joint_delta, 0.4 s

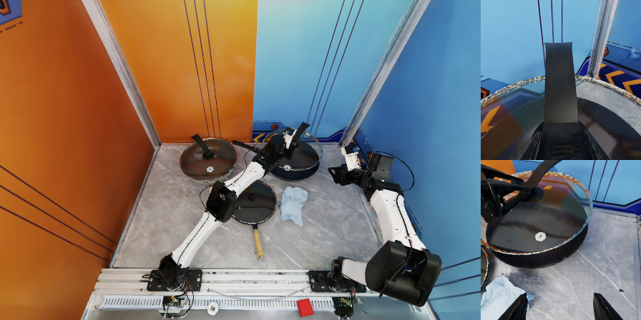R joints -18 73 59 -26 -29 -21, 366 -343 241, 80 24 -55, 28 -96 -1, 56. L joints -42 159 151 -3 0 -1, 561 -194 199, 73 -65 -20, -66 -75 0, 37. Camera -145 43 885, 66 2 -75, 1 -100 -1

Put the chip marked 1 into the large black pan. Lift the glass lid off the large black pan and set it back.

R500500501500503500500 L499488392603505499463
